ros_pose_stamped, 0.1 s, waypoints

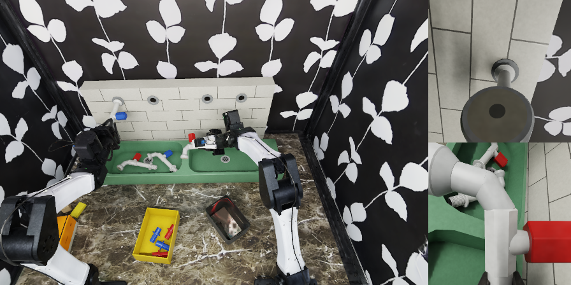R 496 -29 159, 27 78 -56, 80 14 58, 18. L 497 298 286, 100 3 -3, 2 14 99, 20. Camera -143 -71 889, 67 -1 -74, -1 -100 0
right_pose: {position: {x: 0.4958, y: -0.0294, z: 0.1588}, orientation: {x: -0.473, y: -0.746, z: -0.457, w: 0.108}}
right_gripper: {position: 0.0182}
left_pose: {position: {x: 0.4969, y: 0.2985, z: 0.2863}, orientation: {x: 0.463, y: 0.548, z: 0.464, w: 0.520}}
left_gripper: {position: 0.0205}

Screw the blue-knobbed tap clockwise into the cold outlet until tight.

right_pose: {position: {x: 0.4958, y: -0.0292, z: 0.1590}, orientation: {x: -0.475, y: -0.746, z: -0.455, w: 0.104}}
right_gripper: {position: 0.0000}
left_pose: {position: {x: 0.4986, y: 0.2995, z: 0.2902}, orientation: {x: 0.595, y: 0.397, z: 0.596, w: 0.364}}
left_gripper: {position: 0.0000}
